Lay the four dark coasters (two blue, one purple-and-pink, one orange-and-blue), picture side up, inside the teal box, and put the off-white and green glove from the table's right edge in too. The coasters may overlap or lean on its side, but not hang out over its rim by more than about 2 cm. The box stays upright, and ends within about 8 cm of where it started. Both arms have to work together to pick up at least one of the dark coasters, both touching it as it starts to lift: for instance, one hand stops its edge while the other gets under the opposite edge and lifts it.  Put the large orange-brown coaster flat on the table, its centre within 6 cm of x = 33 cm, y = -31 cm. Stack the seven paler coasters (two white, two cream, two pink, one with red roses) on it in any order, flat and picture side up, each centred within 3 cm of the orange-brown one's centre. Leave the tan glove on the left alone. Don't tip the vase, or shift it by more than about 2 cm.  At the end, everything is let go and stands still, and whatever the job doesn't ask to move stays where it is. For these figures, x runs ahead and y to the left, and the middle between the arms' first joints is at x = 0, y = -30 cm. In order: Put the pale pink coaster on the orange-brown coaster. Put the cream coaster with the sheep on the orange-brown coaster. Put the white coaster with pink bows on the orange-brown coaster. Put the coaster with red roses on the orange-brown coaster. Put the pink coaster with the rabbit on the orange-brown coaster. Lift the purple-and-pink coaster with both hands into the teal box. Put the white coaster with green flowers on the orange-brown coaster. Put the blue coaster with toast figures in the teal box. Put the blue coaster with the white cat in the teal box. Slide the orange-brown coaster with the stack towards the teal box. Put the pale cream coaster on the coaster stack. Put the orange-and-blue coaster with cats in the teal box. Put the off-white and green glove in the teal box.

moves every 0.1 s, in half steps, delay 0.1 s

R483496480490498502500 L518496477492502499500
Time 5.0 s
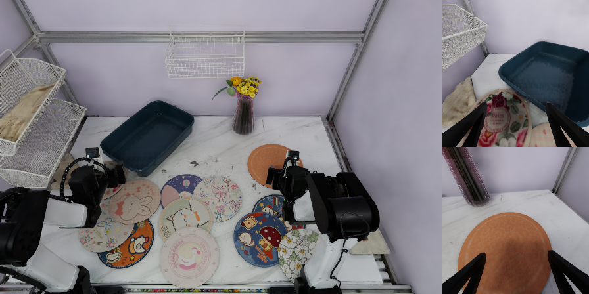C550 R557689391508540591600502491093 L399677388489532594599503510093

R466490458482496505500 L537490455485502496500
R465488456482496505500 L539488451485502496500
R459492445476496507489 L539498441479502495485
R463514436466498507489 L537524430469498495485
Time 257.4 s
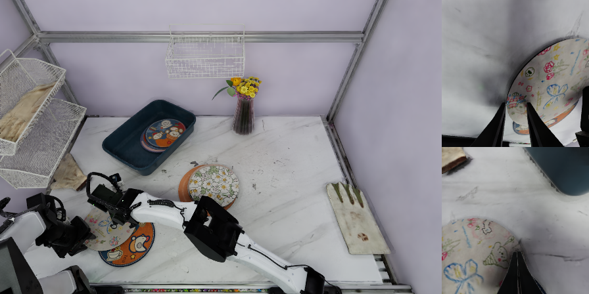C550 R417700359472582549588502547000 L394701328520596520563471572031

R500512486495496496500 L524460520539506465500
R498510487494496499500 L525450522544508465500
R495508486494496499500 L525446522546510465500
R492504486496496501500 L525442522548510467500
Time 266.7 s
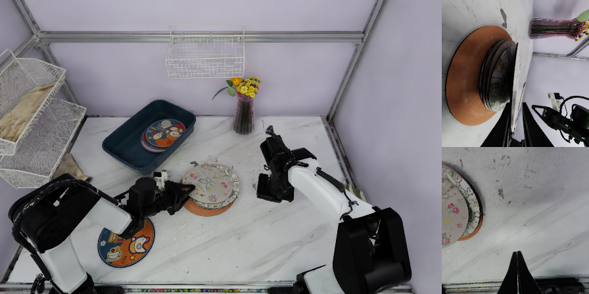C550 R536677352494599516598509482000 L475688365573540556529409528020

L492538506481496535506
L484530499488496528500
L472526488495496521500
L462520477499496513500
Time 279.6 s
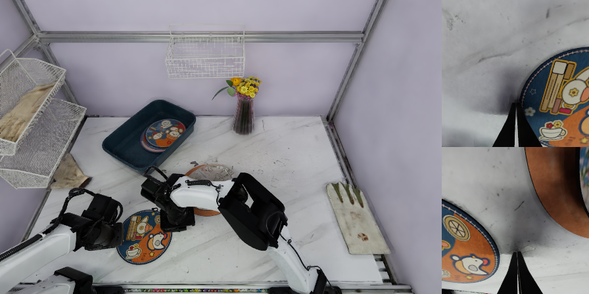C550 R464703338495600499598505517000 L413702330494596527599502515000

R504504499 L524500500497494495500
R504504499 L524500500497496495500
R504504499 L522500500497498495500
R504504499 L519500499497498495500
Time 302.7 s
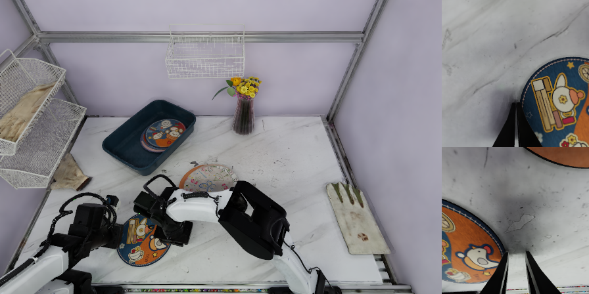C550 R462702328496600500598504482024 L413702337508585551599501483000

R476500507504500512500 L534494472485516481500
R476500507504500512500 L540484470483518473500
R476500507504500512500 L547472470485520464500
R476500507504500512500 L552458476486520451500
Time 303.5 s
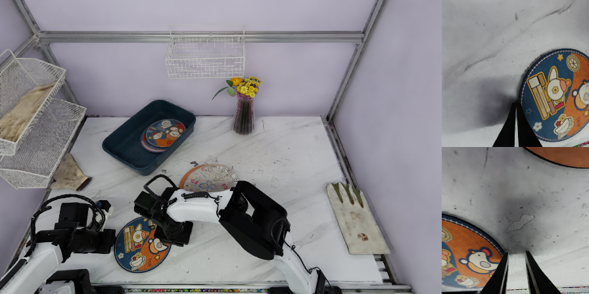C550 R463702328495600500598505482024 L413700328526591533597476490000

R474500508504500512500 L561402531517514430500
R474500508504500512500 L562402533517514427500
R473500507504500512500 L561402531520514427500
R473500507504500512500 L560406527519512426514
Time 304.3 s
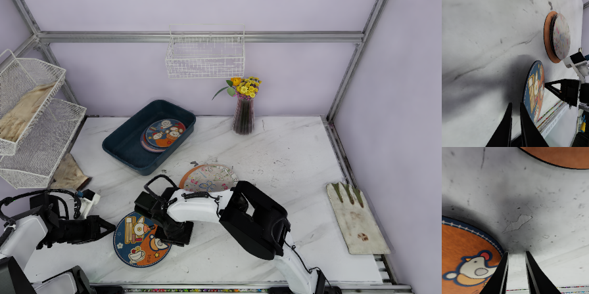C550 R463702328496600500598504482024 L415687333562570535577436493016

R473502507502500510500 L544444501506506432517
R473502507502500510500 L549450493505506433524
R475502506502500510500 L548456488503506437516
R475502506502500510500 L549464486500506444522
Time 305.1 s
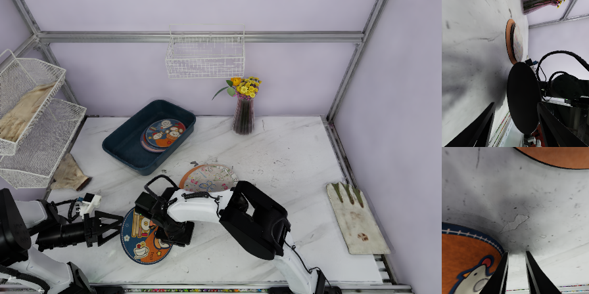C550 R464703328497600500598503482024 L427681331592525530526403500070

R485506503500500507500 L532470507505500462500
R485506503500500507500 L515466519505494469500
R485506503500500507500 L501462526507490478500
R484506501500500507500 L488458532514488492500
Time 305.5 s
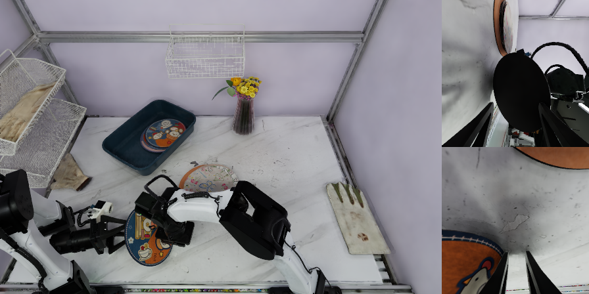C550 R464703328497600500598503482024 L433678328596509527507401508070

R484506501500500507500 L486460532516488499500
R484506501500500507500 L486464529514490500500
R485506503500500507500 L487468526514492502500
R485506503500500507500 L485472527515494504500
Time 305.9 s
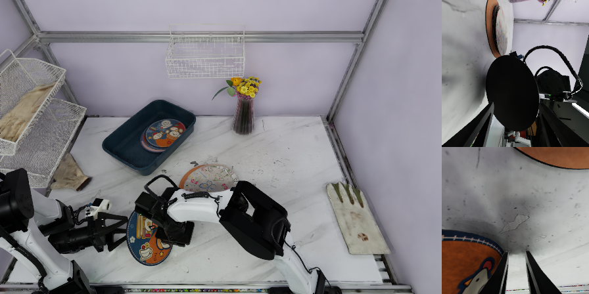C550 R464703328497600500598503482024 L432674329595506530504400507070

R485506503500500507500 L482472527516494506500
R484506501500500507500 L481472528516492506500
R484506501500500507500 L484478526516492506500
R484506501500500507500 L486482522516494506500
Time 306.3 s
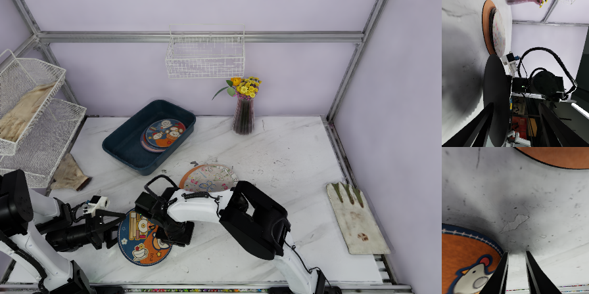C550 R464703328497600500598503482024 L432672330595506530504400506070

R485506503500500507500 L486488522513494505500
R485506503500500507500 L486488522513494505500
R485506503500500507500 L486490522513494505500
R484506501500500507500 L486490522513494505500
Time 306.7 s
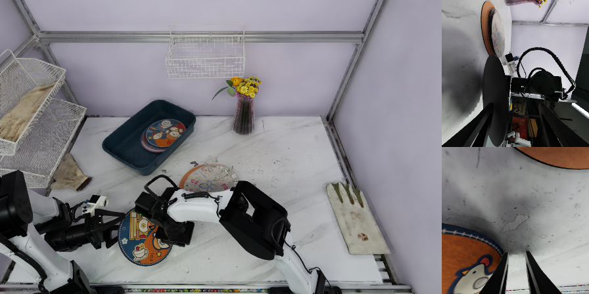C550 R464703328497600500598503482024 L431671331595506531505400505070

R484506501500500507500 L489492520512496504500
R484506501500500507500 L494494512508496501500
R485506503500500507500 L497496507
R485506503500500507500
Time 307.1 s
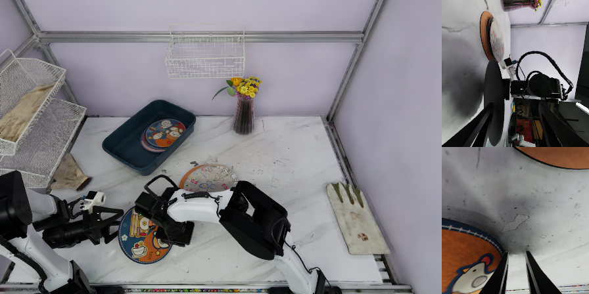C550 R464703328497600500598503482024 L430670333594506533506400500070

R485506503500500507500
R484506501500500507500
R484506501500500507500
R484506501500500507500
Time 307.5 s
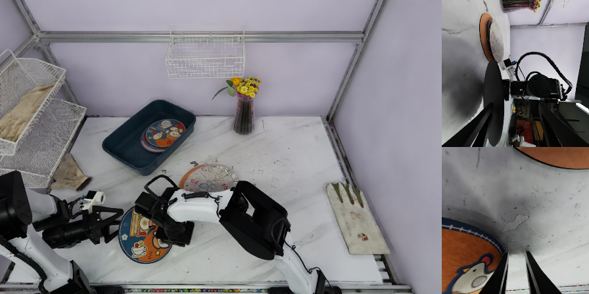C550 R464703328497600500598503482024 L430670333594506533506400499070

R500504500500500507500 L505530504500502514480
R513504498500500507500 L509560506501502529480
R512504496 L508574504505502543468
R509504496 L499582506504502548478
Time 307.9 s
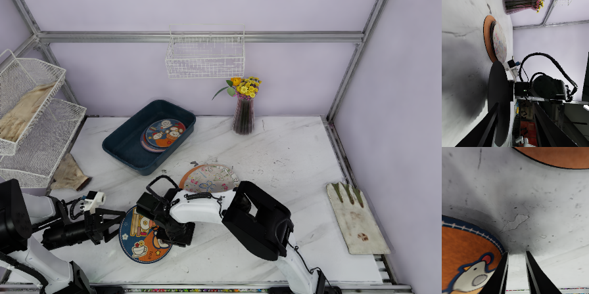C550 R464702328493600502598507482024 L431674332593514534517402495040

R509504496 L486580512500498546469
R509504496 L482576513498496543479
R512488496 L487556506500498534482
R514472495 L495538496494500523491
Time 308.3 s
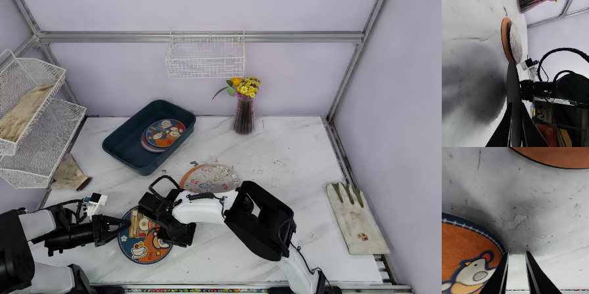C550 R464702328493600502598508482024 L429684334587534536540409490005

R524448493 L510512476481502504500
R535426490 L523492462474504491500
R530422494 L521490464476504490500
R528392498 L498454497497500500500
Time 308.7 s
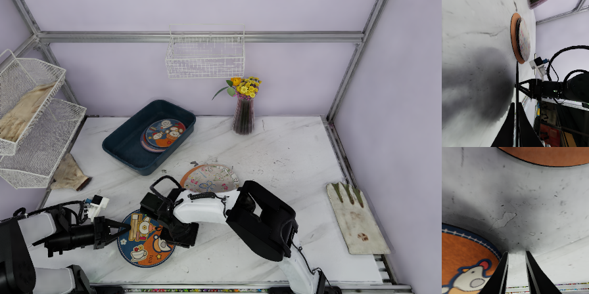C550 R468700327496600500598504481024 L430684330587538532540408499002

R529372497502498506500 L476420529515498507499
R524390496 L475428534520500511499
R512412499502498506500 L483460521513500508499
R506442501 L499496498
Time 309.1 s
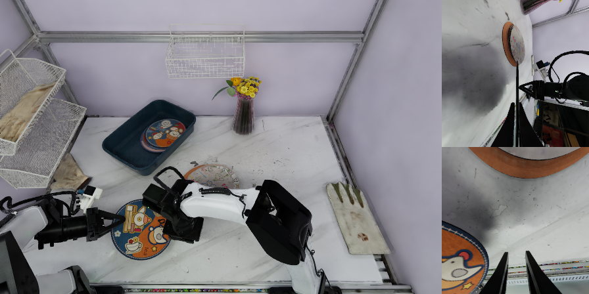C550 R471689326495600500598505481024 L427673334586538535543410493002

R504458499 L502504496
R501458502 L498504501
R498458504502498506500 L498506504
R496460505503498508500 L498506504
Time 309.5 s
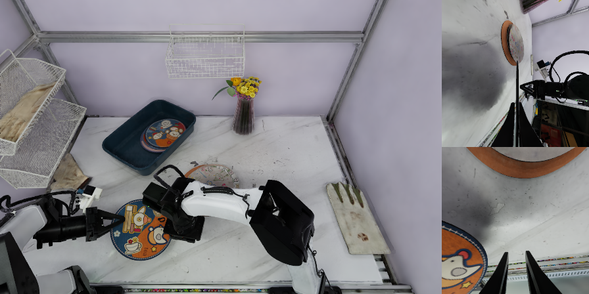C550 R473688326497600499598503482024 L428673333586538534542410494002

R495468503503500508500 L498504504
R497482500 L500504503
hold
R499504498
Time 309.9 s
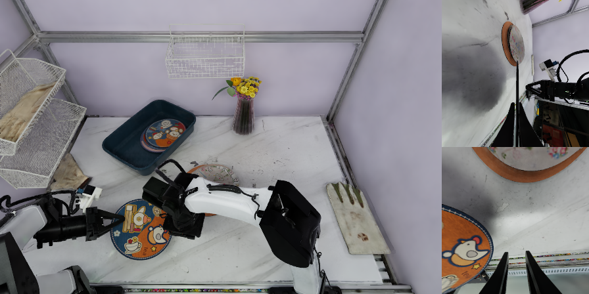C550 R472683326493600501598507482024 L427674334585539535544410493002

R497504500
R497504500
R497504500
R497504500
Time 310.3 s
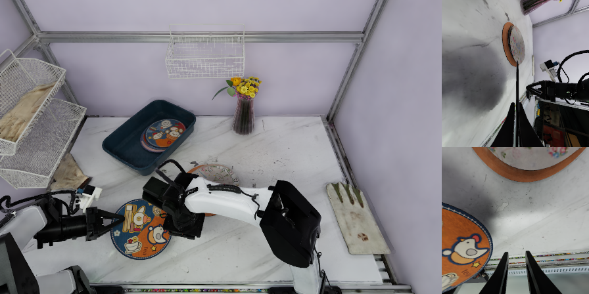C550 R472683326493600500598507482024 L427674334585539535544410493003

R498504501
R498504501
R498504501
R498504501
R526498506500498500500 L500476517500490500499
R555494513 L502452535498482501499
R560492512500496497500 L501452536501482502499
R574486515502494499505 L498450553497476500499
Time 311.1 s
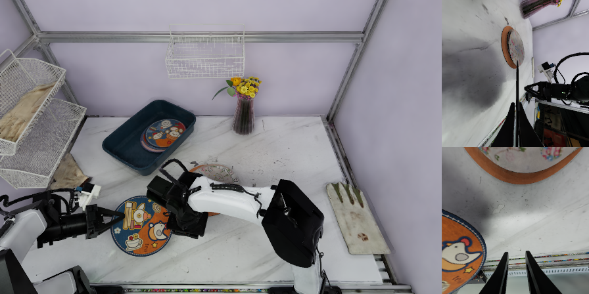C550 R478683328495600500598505481024 L428669336583540540546411493002

R575484513503492500505 L493450571493472500499
R594490512500490497500 L493440585496468501499
R571490511502492499500 L489444576500472503499
R570492510502490499506 L485444586502468503499
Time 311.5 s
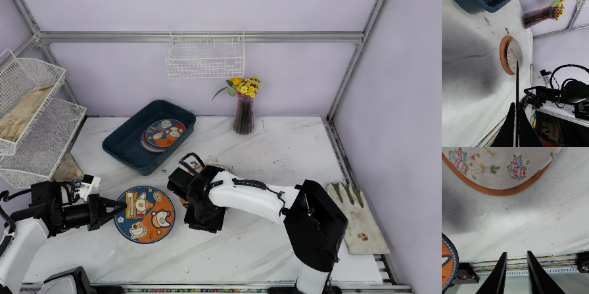C550 R489681332494600501598506481029 L429664343578542546545411504002

R578496507499488498506 L486444595503466505499
R592496509498488497500 L490438605506464505499
R572494509499492498500 L488444591509470506499
R571496504500488497506 L484446596511468505499
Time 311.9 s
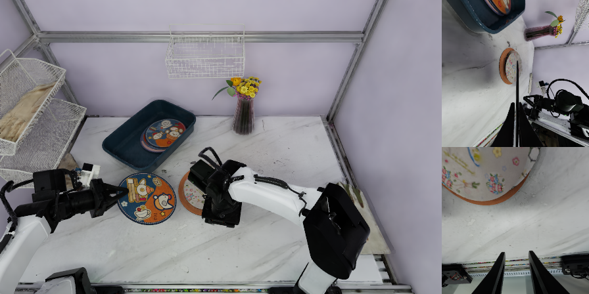C550 R501680335494600501598506482034 L430660352572545553546412513002

R577500502498488497506 L484446604510466508499
R593502504498488497500 L488442613511464509499
R574498505498490497500 L487444597515470507499
R570500500498486497506 L484444599516468506499
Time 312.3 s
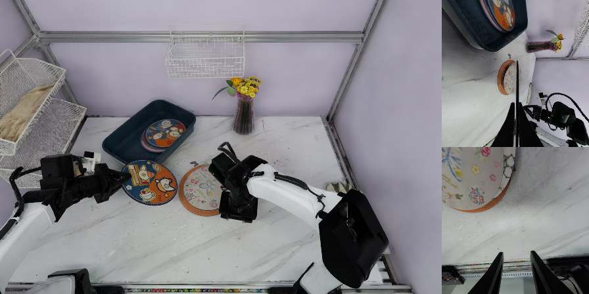C550 R513679338494600501598506483040 L430657364563549560547414521002

R575502499498484497506 L484448604515466507499
R590504500498486497500 L490446615515464507499
R574500497498490497500 L489446596517470507499
R569500498498486497505 L485446598519468506499
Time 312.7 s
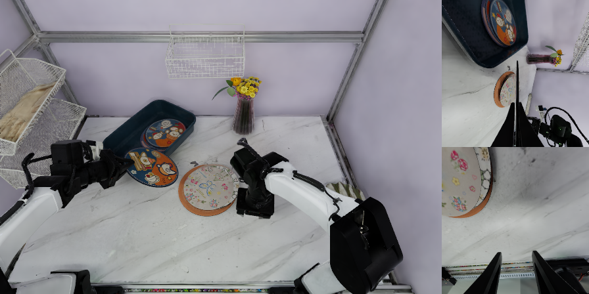C550 R524679340495600501599505485045 L430655375554552566547416528003

R572504499498484497505 L487448604516466506499
R589506502497486495500 L490448619516464506499
R571504497498488497500 L490450597518470505499
R567504498498484497506 L486452595518468505499
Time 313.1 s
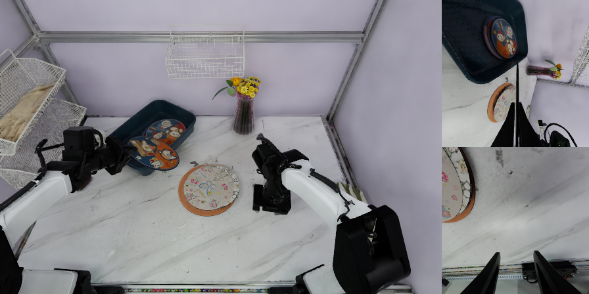C550 R536679343496600501599504487049 L430654387543554572546418535003

R572506499498484497506 L487454600516466506499
R586506501496484498500 L491454616516464506499
R568506496496486498500 L491456596518470505499
R564506494496484498500 L488460594518468505499
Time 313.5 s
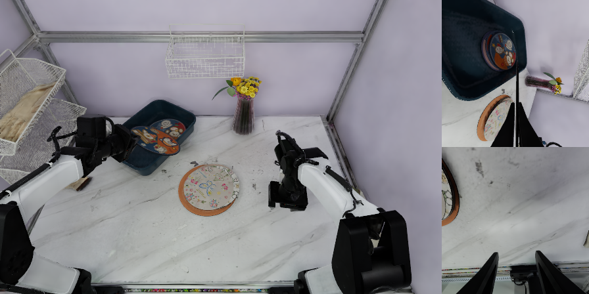C550 R548679345496600501599504488055 L431653399533556576543419540003

R567508498496482498500 L487464597516466506499
R583508503496486498500 L491464613516464506499
R563508503496486498500 L491466592515470504499
R561506507498484497500 L489474588515468504499
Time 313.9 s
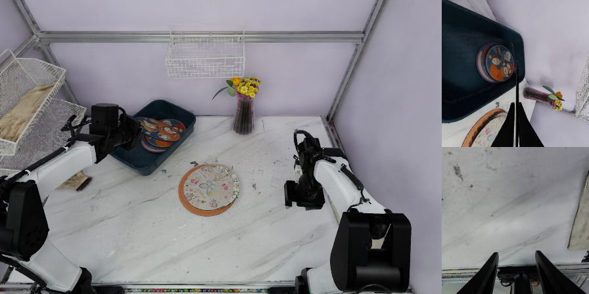C550 R560680346497600500599503491055 L431654411521556580541421545003

R565504513498484497500 L488478591513466505499
R583504518499486498500 L491486606513464505499
R565504513499488498500 L491488582511470505499
R562506513500486497500 L487500575508468504499
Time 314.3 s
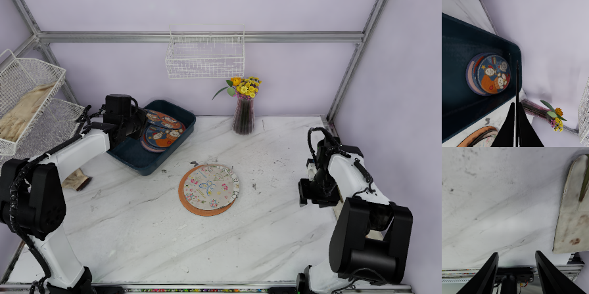C550 R571680348497600499600503493055 L431655424510555583537421549003

R565508513500484497500 L487508575509466506499
R581508519500486497500 L491514592509464506499
R566508515500488497500 L491514572509470506499
R564510514500486497500 L486516544508478504499
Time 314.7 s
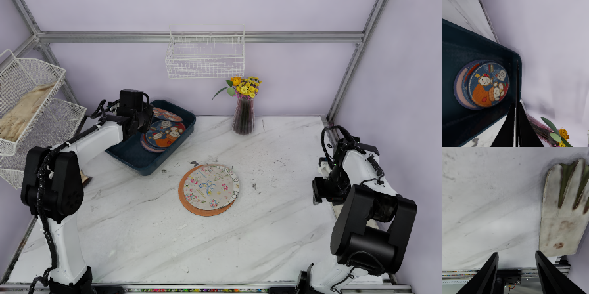C550 R583681350499600499600501496055 L432660434498556583532422554003

R566512515500486497500 L483514521509484503499
R581516519499488498500 L487516519511488502499
R566514515499490498500 L490516517511490502499
R535510508499490498500 L493534517511492502499
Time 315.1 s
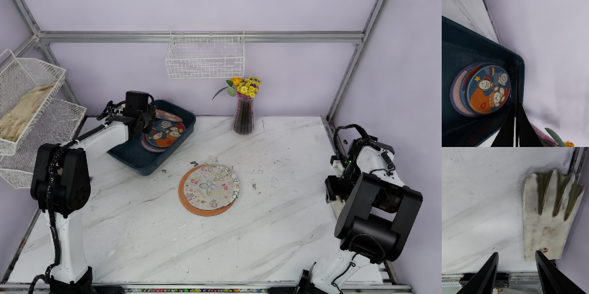C550 R594683353499600499600501499055 L431664434495556582531422555003

R508504501500490500500 L494548519511494502499
R499502498500492500500 L494560519511494502499
L495564521511494502499
L495546521513494501499
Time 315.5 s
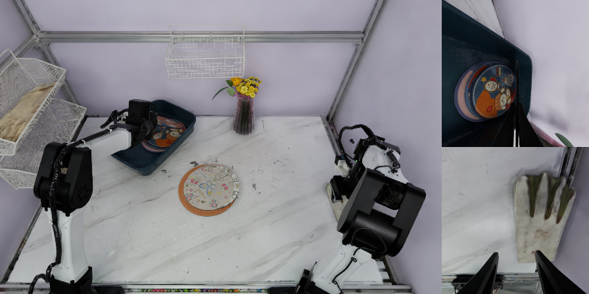C550 R595683353499600499600501501055 L430674434494558581531423556003

L494524523514494500499
L496510522511494502514
L496506522509494503513
L487524502499494508513
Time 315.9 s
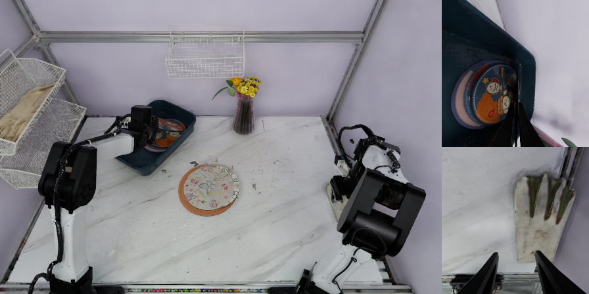C550 R595683353500600499600500503055 L431677435495556583530422554015

L476540487490494514500
L471554476484494519500
L468568471480496521500
L471566476479496522506
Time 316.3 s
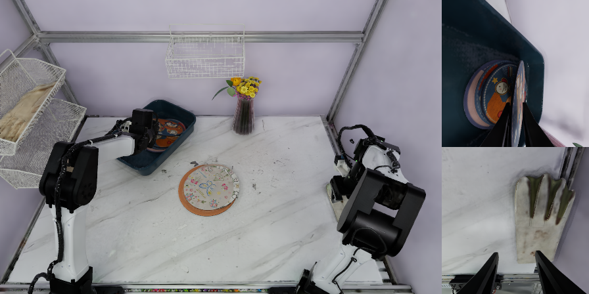C550 R595684353500600499600500503055 L429683431492561578533427560017

L472566481479496522506
L481562494484496519506
L483558504488498518500
L480540499493498515500
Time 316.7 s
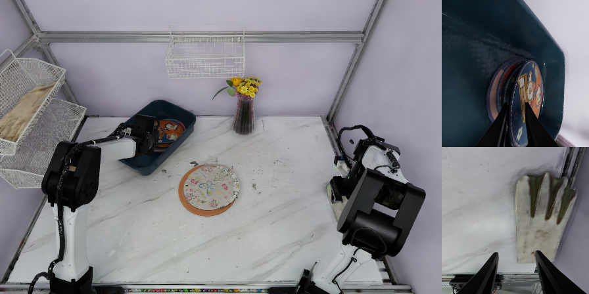C550 R595684353499600499600501503055 L427693427489569571537437568026

L475518493499496513500
L467508474496496512500
L461514454491496511500
L465496468495496511500
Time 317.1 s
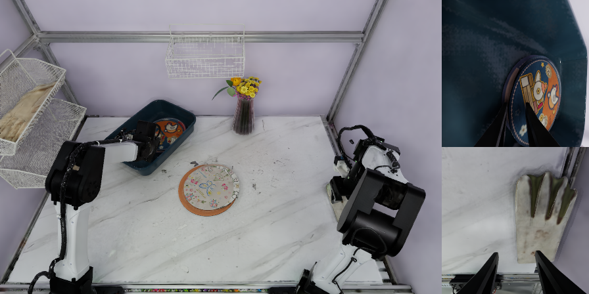C550 R595684353499600499600501503055 L426698423487572568540441570026

L470480482497496509500
L477458506505496507500
L480442514509496506500
L482434520513494505500
